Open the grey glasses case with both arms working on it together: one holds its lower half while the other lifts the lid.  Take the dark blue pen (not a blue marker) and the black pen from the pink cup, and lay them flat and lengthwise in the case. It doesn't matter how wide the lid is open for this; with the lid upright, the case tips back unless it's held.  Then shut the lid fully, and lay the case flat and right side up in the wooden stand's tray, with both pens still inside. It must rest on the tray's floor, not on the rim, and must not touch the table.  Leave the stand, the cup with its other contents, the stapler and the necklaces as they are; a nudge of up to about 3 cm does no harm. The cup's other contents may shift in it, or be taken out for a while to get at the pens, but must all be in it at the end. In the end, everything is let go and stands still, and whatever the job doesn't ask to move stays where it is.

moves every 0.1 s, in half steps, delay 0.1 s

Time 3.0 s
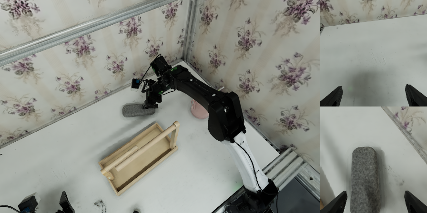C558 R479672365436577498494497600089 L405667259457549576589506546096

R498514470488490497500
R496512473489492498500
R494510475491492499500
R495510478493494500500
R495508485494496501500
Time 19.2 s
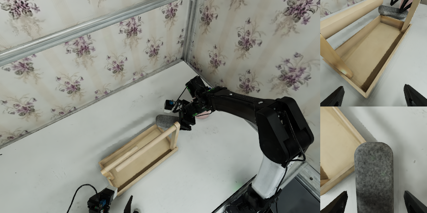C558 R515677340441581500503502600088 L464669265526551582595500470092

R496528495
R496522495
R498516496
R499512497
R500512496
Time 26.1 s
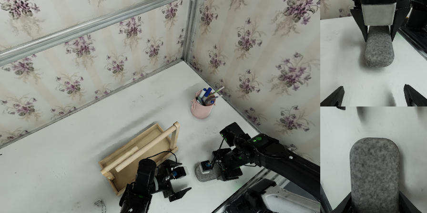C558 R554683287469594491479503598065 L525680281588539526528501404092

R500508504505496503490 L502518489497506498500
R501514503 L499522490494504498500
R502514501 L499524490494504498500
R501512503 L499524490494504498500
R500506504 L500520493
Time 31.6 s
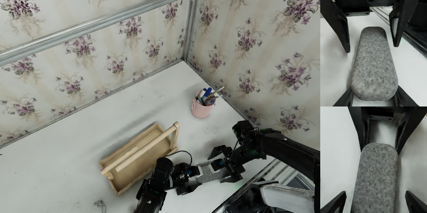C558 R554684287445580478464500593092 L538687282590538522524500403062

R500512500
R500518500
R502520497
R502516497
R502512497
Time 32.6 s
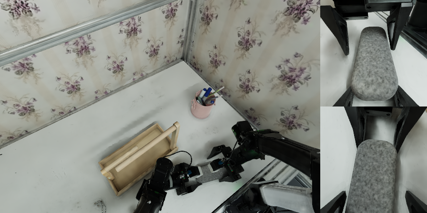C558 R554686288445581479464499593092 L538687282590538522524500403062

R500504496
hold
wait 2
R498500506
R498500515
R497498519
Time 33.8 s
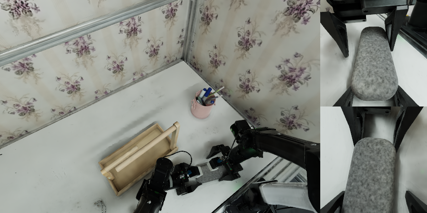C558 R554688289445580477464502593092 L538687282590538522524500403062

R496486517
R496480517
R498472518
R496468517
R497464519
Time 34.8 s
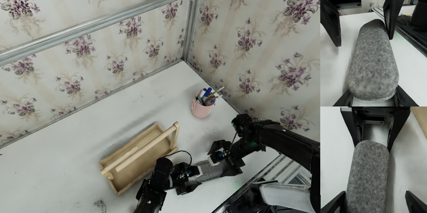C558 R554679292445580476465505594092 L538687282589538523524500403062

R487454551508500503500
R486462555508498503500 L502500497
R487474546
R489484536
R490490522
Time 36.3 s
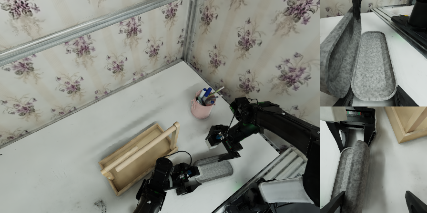C558 R552671305445581478465501594092 L538687282590538521523500403062

R495496504
R496498502
hold
hold
hold
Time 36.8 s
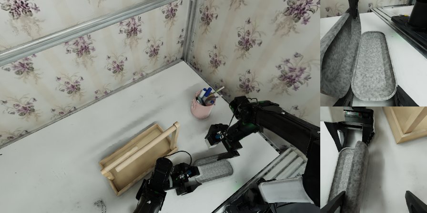C558 R551671305445581478464500593092 L538687282590538521523500403062

hold
R507472493
R515444488
R508426505498512496500
R500420522495522492500
R492440542491534485500
R491460556485546479500
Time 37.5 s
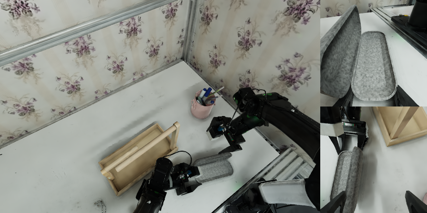C558 R550659312444582486471497596092 L538687282590538521523500403062

R495486535484536480500
R498496544483542478493
R498496558486546474493
R500496552492536479486
R496490562495540478486
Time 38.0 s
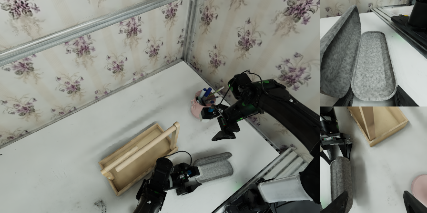C558 R546654323450586492495506600078 L538687282590538521523500403062

R497490564493544477486
R497490557496538481486
R496488562495540478486
R499484565493544477486
R497484560495538478486
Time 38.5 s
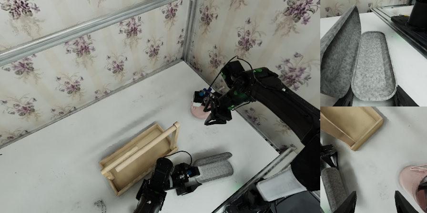C558 R543651334456590499515508599054 L538687282590538521523500403062

R498484563495540478486
R499484561492544476486
R502486553493538477486
R501490558493544477486
R505494555491546473486
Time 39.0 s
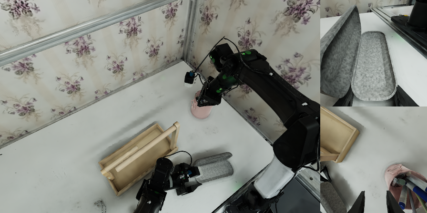C558 R539646347465593506536508593028 L538687282590538521523500403062

R507498549493538477486
R512510545493538477490
R519518533492536479495
R519518538494534480500
R516516534496528481500
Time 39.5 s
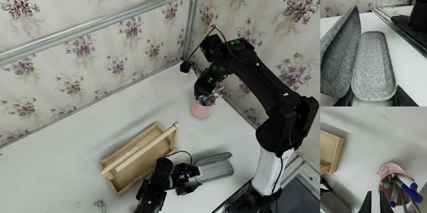C558 R537646356475596508556507583014 L538687282590538521523500403062

R515520524499522483500
R515520514500516486500
R515522510500512488500
R514526511500510488500
R515532514500510488500
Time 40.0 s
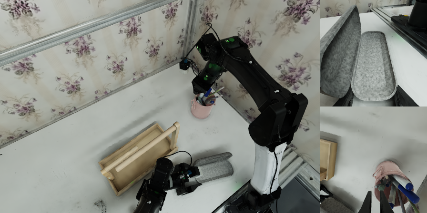C558 R537647359480598509563506578014 L538687282590538521523500403062

R512536515499508490500
R513530513501508491500
R511522512503506492500
R511516512503504492500
R511512512503504492500
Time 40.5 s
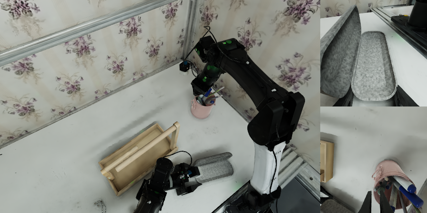C558 R538650359481598507565507576014 L538687282590538521523500403062

R511512509503502492500
R509510508503502492500
R507508507
R505506503
R502506501
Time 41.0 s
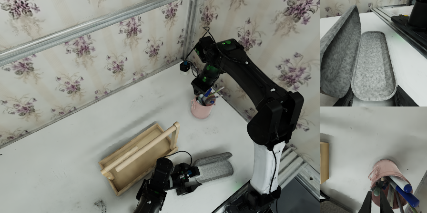C558 R539651361485598509566503575014 L538687282590538521523500403062

hold
hold
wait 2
R496510500
R494518501
R494518501
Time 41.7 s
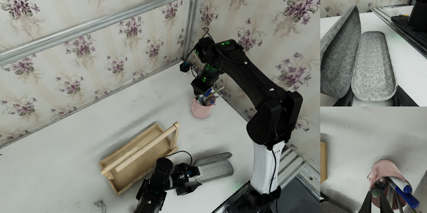C558 R539653360486599508566503575014 L538687282590538521523500403062

R493516503
R494512506
R493514507
R494508506
R495510504
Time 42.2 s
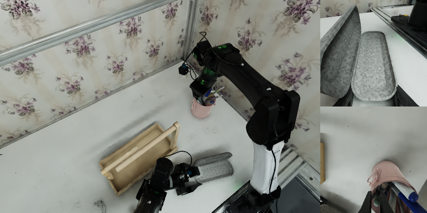C558 R538657361486599508566503575014 L538687282590538521523500403062

R496510502
R496506502
R498500503
R498498503
hold
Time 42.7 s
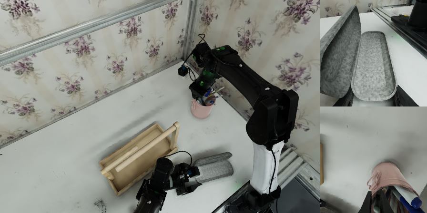C558 R538658361486599508566503575014 L538687282590538521523500403062

hold
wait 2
R501502498
R505506496
R507508493
R506500494
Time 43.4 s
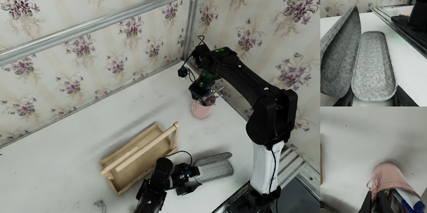C558 R538660361486599508566503575014 L538687282590538521523500403062

R508500495
R509504494
R509502494
R509502494
R509502494
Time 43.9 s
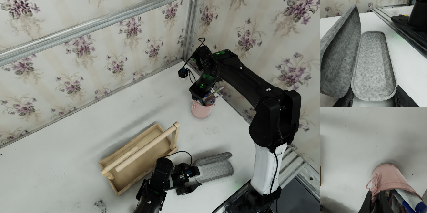C558 R538660361485598511566502575014 L538687282590538521523500403062

R509502494
R509502494
R509502494
R507502493
R505502492
R505502492
R505502492
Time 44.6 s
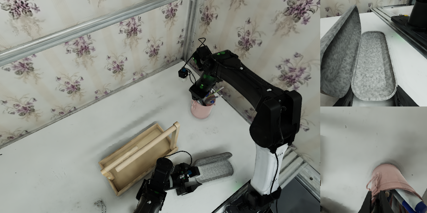C558 R538660361485598511566502575014 L538687282590538521523500403062

R504502490
R503502492
R503502492
R503502492
R502498494
R502492494
R500492496
R499492497
R500492500
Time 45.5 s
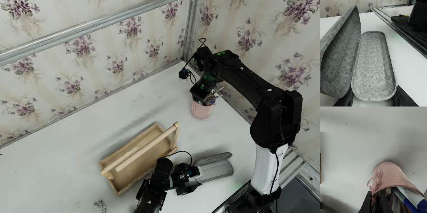C558 R539661359486599509566503575014 L538687282590538521523500403062

R502492501
R504492500
R506492499
R506492499
R505492503
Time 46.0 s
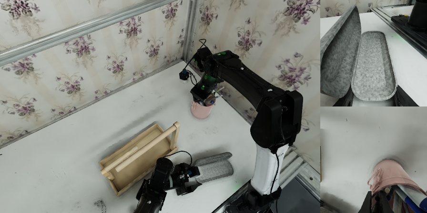C558 R540661357486599507565504576014 L538687282590538521523500403062

R503494507505500503500
R502496508505500503500
R501494513507502504500
R500494514508502503500
R500494514506502502500
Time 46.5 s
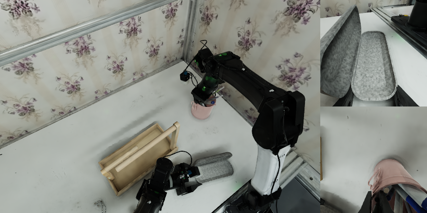C558 R540661357485599507565505576014 L538687282590538521523500403062

R500494514506502502500
R500494514506502502500
R500494514506502502500
R499494513506502502500
R499494513506502502500
R500494512506500502500
R500494512
R501494510
R498496506
R498496503
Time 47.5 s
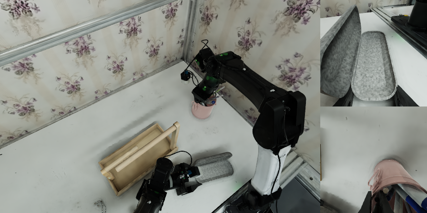C558 R541661357485599508566504575013 L538687282590538521523500403062

R496496502
R496496502
R497496501
R497496501
R497496501
R497496501
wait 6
R500496500
R500494500
R502494501
R502494504
R502494504
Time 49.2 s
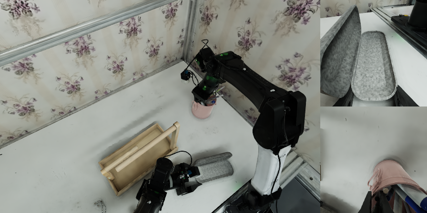C558 R541661358485598509565503576013 L538688282590538521523500403062

R502496501
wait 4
R501502498
R501506498
R501506498
R501506498
R502506497498502499495
R502506497498502499495
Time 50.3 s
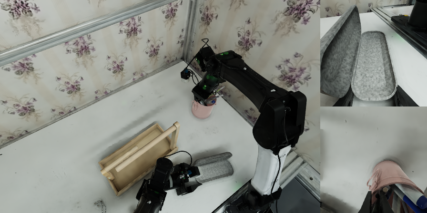C558 R541660359485598510565503576012 L538688282590538521523500403062

R503506495498502499495
R503506495497502501495
R503506495497502501495
R502506497497500501508
R501506498
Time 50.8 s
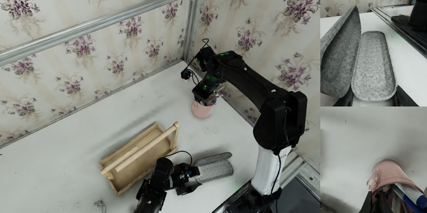C558 R541660359485598510565503576012 L538688282590538521523500403062

R501506498
R501506498
R499504497
R499504497
R499504497
R499504497
R499504497
R499504497
R499504497
R499504497
R499504497
R499504497
R499502497498500499514
R499500497
R496498500497494501496
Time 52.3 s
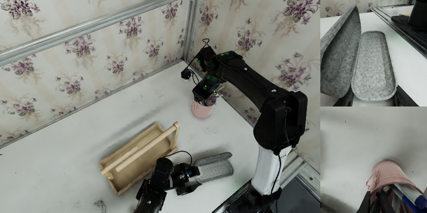C558 R541661358484598509566503575025 L538688282590538521523500403062

R491496504496488502495
R486494510494478506495
R483494515494472510500
R483492515492468512500
R481492512492466512500
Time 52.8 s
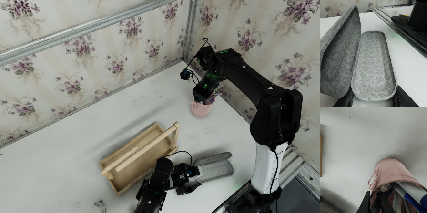C558 R541661359482598502558509581017 L538688282590538521523500403062

R480494509492466512500
R482494505495468511500
R486496503496478510500
R487496501498486506500
R489494502500492504500
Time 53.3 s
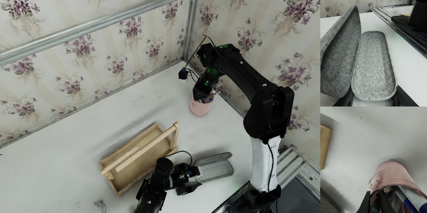C558 R539661360477597495545515588017 L538688282590538521523500403062

R491494504501494503500
R491494504
R491494504
R493494503
R495496504
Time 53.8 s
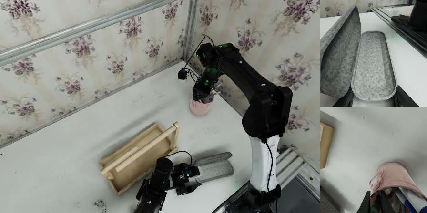C558 R539660360476597494543516589016 L538688282590538521523500403062

hold
hold
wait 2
R499496502
R497492501
R496492500
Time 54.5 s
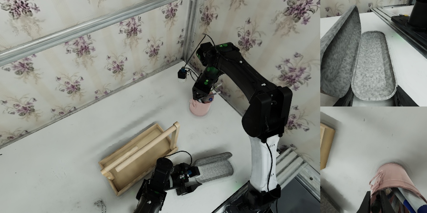C558 R538660361476597495543515589016 L538688282590538521523500403062

R493494496
R492498495500494504500
R489498498501488510500
R486498500502484515500
R485500505503480518500
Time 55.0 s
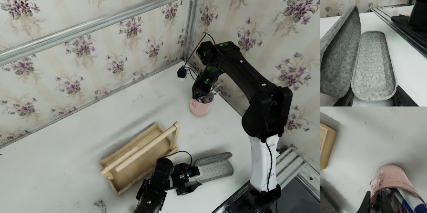C558 R537659361473596495539516591016 L538688282590538521523500403062

R484500506504480519500
R486500508504480519500
R491498506505486515500
R494498506504492509500
R495498504504496505500
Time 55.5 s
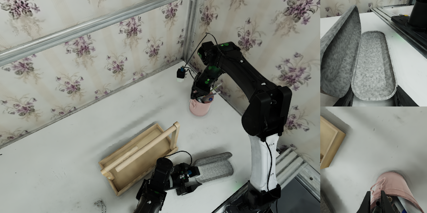C558 R535659361465593492528518594016 L538688282590538521523500403062

R498500503
R498500503
hold
hold
hold
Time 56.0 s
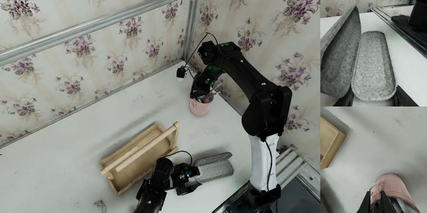C558 R534659362464593493527517595016 L538688282590538521523500403062

hold
hold
hold
hold
hold
